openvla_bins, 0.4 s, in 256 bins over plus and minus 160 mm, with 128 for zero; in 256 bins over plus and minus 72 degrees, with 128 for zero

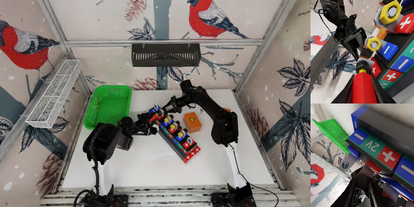R 59 38 938, -84 41 35, 47 88 10, 25. L -6 75 911, 80 -46 40, 20 82 53, 32. Camera 887, 0 -64 -77

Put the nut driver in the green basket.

128 128 129 129 128 128 118 120 132 125 123 131 126 0
